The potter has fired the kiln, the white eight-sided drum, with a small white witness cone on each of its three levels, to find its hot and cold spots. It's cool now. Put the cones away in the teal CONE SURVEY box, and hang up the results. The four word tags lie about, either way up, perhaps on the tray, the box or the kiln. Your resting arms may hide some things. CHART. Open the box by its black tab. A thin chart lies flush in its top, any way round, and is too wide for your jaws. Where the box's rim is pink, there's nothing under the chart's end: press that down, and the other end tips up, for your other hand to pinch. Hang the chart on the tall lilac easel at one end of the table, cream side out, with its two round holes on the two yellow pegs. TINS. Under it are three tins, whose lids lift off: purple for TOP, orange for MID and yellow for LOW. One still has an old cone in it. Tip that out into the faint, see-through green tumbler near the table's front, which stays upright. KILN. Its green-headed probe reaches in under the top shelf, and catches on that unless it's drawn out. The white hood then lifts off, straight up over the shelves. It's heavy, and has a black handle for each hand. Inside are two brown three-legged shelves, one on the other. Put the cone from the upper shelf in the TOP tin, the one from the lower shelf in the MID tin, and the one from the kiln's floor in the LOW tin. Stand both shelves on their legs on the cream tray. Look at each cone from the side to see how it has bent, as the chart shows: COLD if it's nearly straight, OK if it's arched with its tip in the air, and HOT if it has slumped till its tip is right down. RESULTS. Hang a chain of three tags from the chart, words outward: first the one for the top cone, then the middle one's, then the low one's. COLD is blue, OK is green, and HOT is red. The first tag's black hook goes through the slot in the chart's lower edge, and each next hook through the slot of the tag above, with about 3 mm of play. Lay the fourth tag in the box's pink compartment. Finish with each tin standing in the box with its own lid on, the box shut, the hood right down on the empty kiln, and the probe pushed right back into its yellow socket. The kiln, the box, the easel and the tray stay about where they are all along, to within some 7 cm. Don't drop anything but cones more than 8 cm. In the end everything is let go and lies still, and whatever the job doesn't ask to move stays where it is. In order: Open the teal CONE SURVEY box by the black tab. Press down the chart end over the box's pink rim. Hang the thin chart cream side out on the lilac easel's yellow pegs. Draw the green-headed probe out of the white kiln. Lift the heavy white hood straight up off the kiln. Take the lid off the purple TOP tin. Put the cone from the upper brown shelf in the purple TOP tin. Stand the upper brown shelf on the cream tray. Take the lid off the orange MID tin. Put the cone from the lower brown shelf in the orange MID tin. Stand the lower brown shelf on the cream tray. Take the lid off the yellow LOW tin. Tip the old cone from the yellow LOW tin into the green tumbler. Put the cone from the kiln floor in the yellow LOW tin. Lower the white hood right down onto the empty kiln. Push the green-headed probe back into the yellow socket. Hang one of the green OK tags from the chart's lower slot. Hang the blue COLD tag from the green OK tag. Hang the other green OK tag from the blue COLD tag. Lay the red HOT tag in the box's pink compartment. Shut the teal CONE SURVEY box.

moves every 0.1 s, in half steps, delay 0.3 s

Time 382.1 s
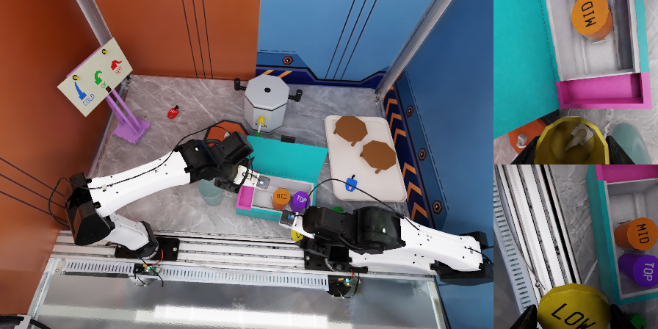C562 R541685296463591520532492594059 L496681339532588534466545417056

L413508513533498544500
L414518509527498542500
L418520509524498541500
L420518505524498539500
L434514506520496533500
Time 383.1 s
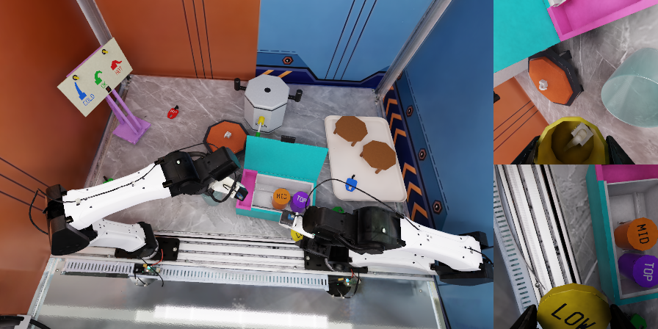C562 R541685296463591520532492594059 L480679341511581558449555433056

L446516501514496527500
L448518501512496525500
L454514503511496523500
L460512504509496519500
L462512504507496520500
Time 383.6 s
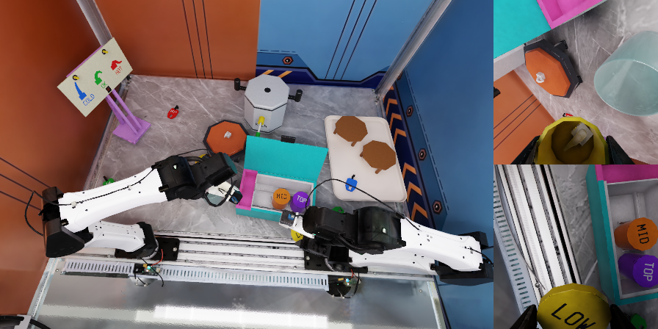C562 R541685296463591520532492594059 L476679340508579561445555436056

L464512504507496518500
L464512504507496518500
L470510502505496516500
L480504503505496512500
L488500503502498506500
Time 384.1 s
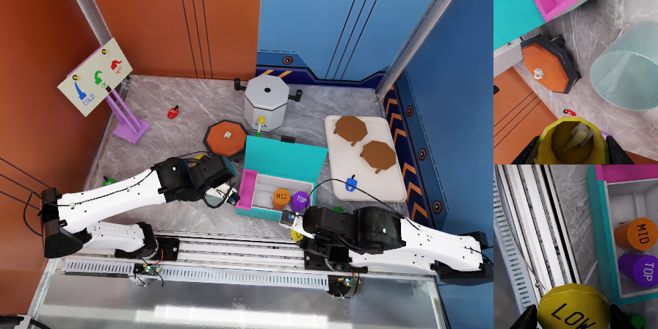C562 R541685296463591520532492594059 L473681341503578563443553437056

L494502500
hold
hold
hold
hold
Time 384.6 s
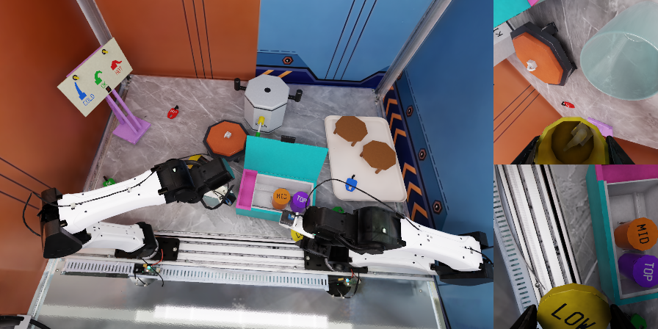C562 R541685296463591520532492594059 L471681341500577564441552438056

L500500504514498507500
L500502506529498516500
L500510506540500526500
L502512508546498529500
L506514508548498529500
L508512508548500527500
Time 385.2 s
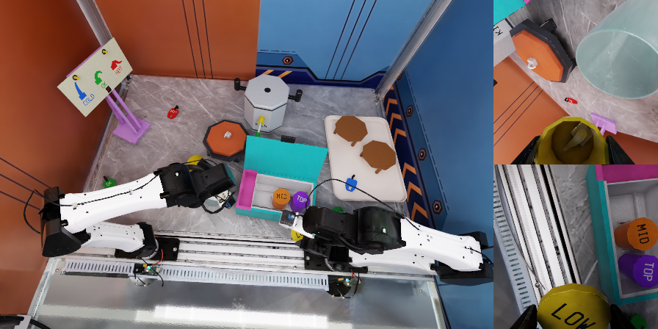C562 R541685296463591520532492594059 L470683340494569573434552446056

L506504508539498518500
L502498508535498518500
L502494504535498518500
L500496500535500524500
L496496498536502528500
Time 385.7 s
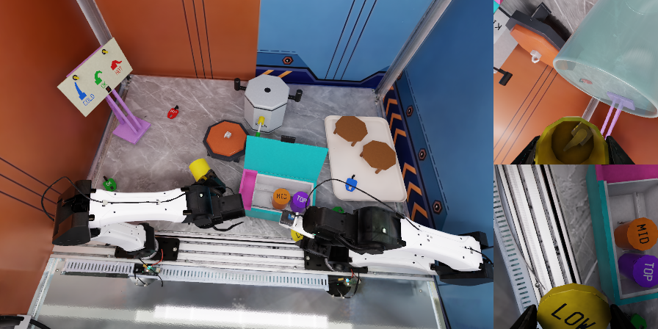C562 R541685296463591520532492594059 L472686339487551585424550458056

L492490500536502528500
L490486501538502526500
L494490500532502526500
L498496498528504526500
L500496498522504525500
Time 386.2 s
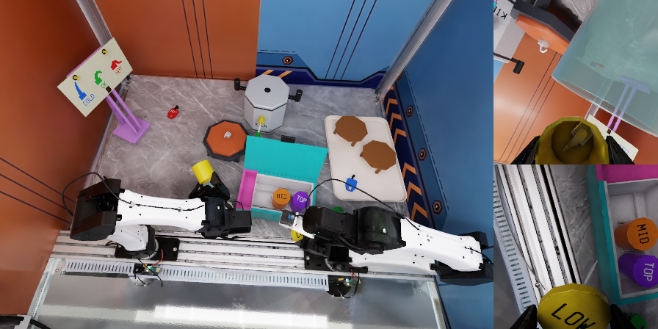C562 R541685296463591520532492594059 L473687338484533593417547469056

L500492500517504517500
L498488502513504511500
L498486502508502508500
L498488502507502510500
L498490500505502510500
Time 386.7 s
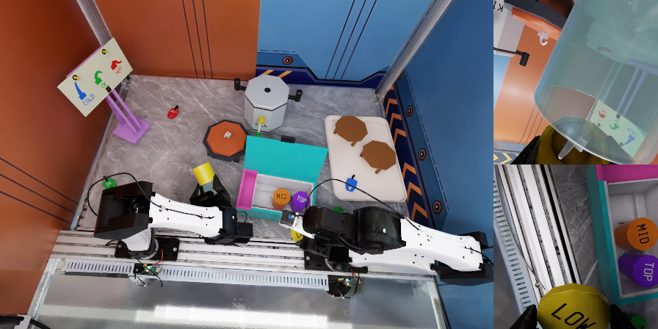C562 R541685296463591520532492594059 L473688338482521596413542475056

L500492500505502510500
L502494500502502508500
L502496500502502506500
L502496500
hold
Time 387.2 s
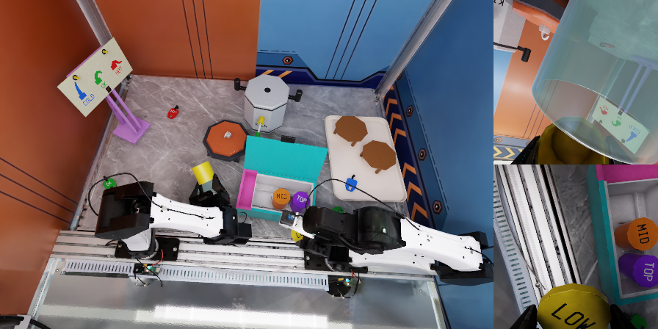C562 R541685296463591520532492594059 L473687338483518597411539476056

hold
hold
hold
hold
L502506502483498491500
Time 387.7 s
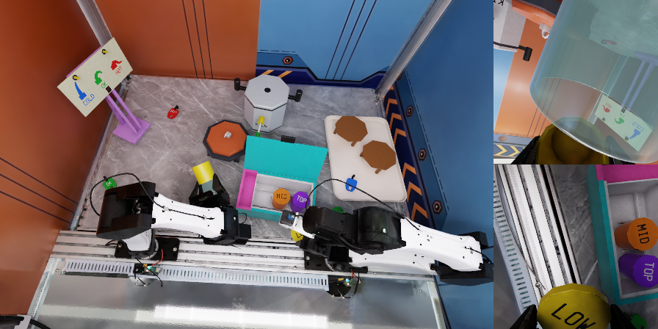C562 R541685296463591520532492594059 L473687338483518597411539477056

L504508502469498484500
L502506502456494473500
L498504502450494467500
L500506502448494465500
L504504500446496463500
L508498498448496461500
L512492495447498459500
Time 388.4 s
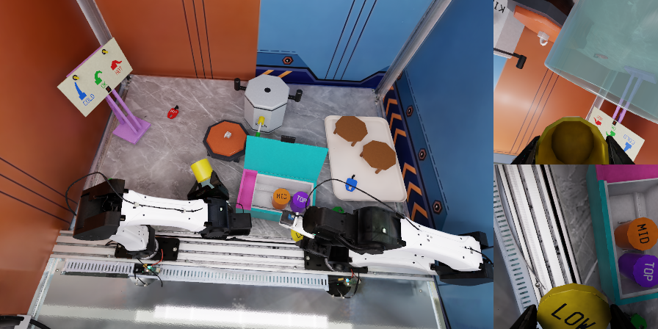C562 R541685296463591520532492594059 L472685339483537591417545466056

L514488493447500457500
L514484491447500455500
L517480491449500455500
L523480489451500453500
L537484486453500451500
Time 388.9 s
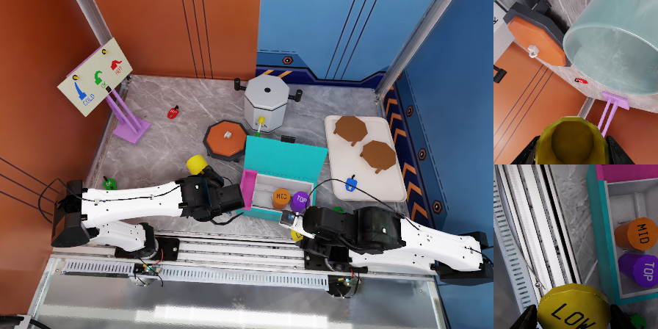C562 R541685296463591520532492594059 L470681340489566574433550446056

L549488483455500449500
L575492484457500446500
L595494482459498442500
L613500483459498442500
L623502485458498438500
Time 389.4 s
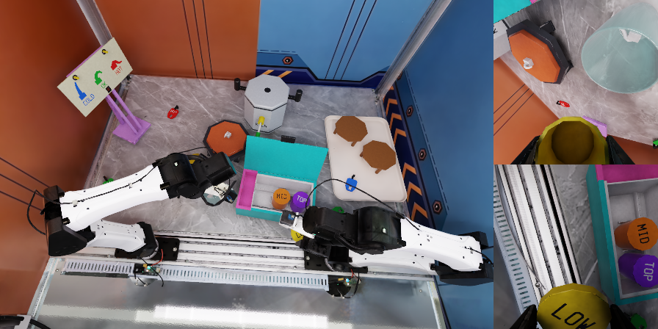C562 R541685296463591520532492594059 L473678340502584555448548429056

L602494490471498448500
L606490490471498444500
L614488489468498442500
L626492491462496438500
L632494488460496434500
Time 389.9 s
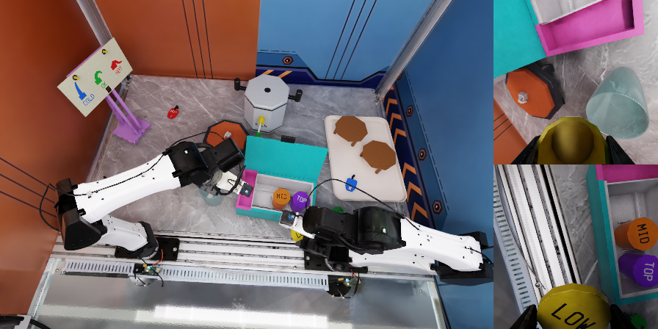C562 R541685296463591520532492594059 L486682337517592536461540417056

L631494484458498434500
L629490482458498432500
L629490482456500434500
L623490485456502438500
L599486486465504448500
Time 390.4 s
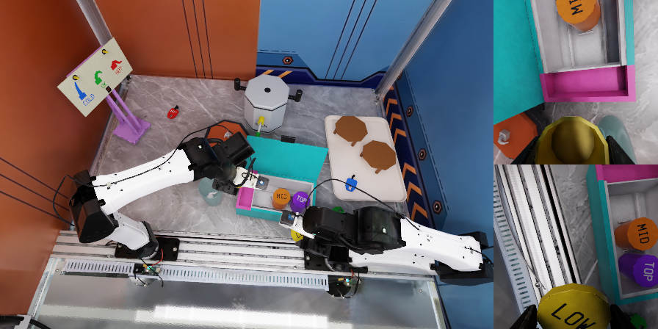C562 R541685296463591520532492594059 L501686335534592519474528408056

L588486491467504450500
L578484493469504452500
L570488496471506456500
L556496495478506461500
L546494493482508467500
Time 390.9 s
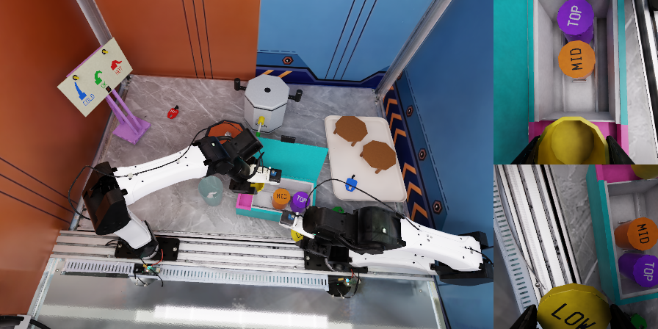C562 R541685296463591520532492594059 L514690334551586502483512402056

L538490494486508469500
L536488496488508471500
L532492496490508473500
L530494496490508473500
L530492496490508473500
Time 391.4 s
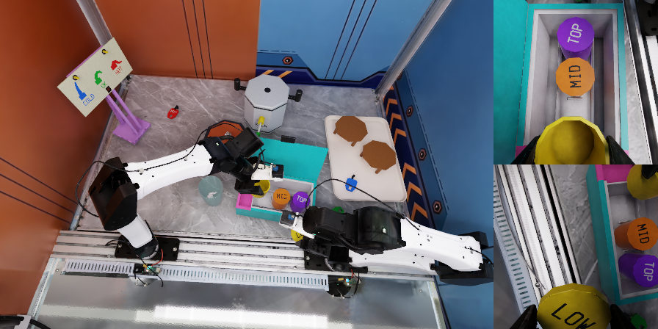C562 R541685296463591520532492594059 L517694334557582494486502401056

L530486496492508474500
L530478496496508474500
L530476496497510476500
L528476496499510476500
L526476494499510476500
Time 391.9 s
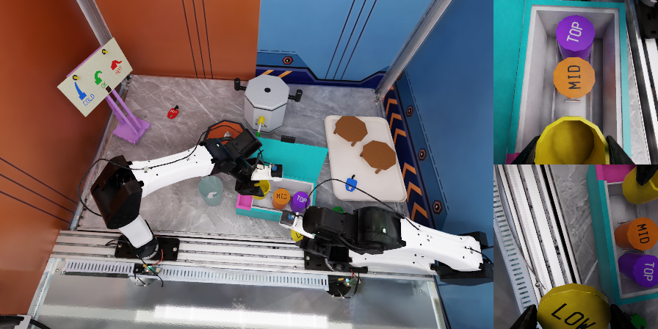C562 R541685296463591520532492594059 L517696334558581492487499401056

L524478497499508478500
L520478497499508482500
L518478499501506486500
L512482499501504490500
L506488500502502494500
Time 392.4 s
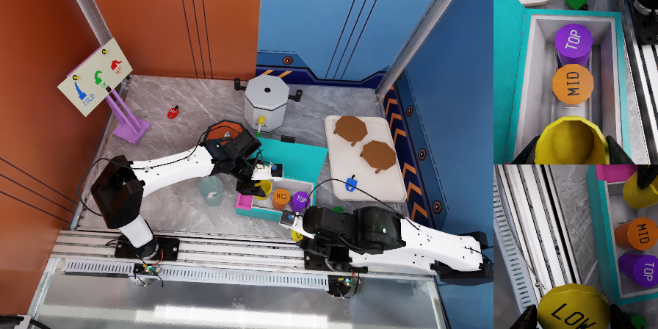C562 R541685296463591520532492594059 L520695334563577489485498401056

L502492500
L498494500
L498496500
L498496500
L498496500
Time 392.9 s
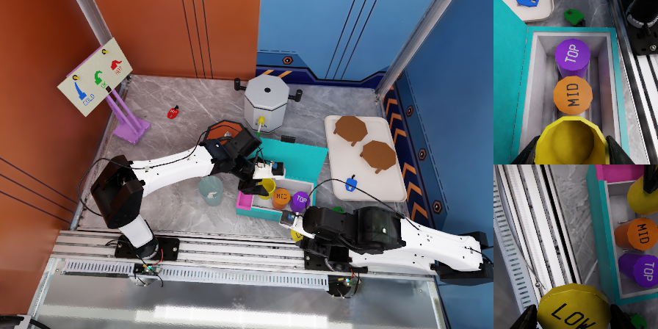C562 R541685296463591520532492594059 L521694334566574488483498401056

L498498500
L498496500
hold
hold
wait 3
L498508504
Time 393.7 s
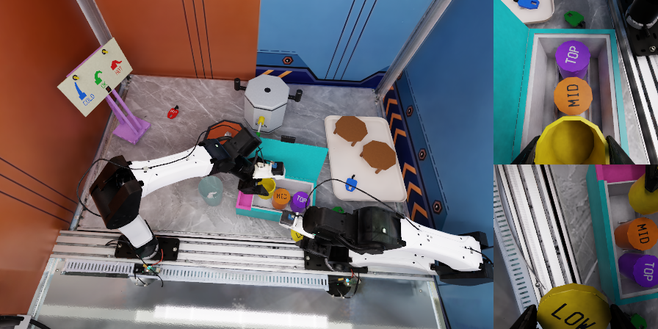C562 R541685296463591520532492594059 L521693334566574488483499401056

L500514508502500500500
L500522508
L502532508
L502538506
L504538506
L504538508
L504536508
L504536508
L504540506498500504500
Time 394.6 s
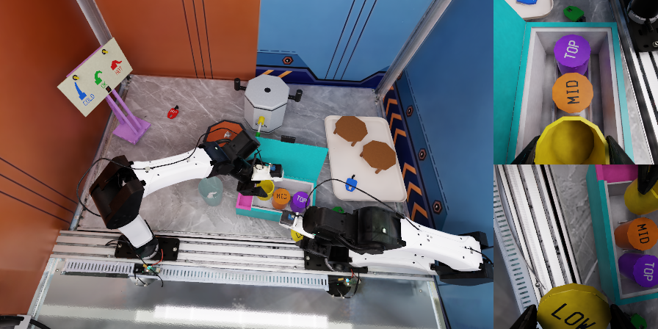C562 R541685296463591520532492594059 L520697334567574488483500401056

L504540506
L504538506
L502532504
L502528504
L502526504
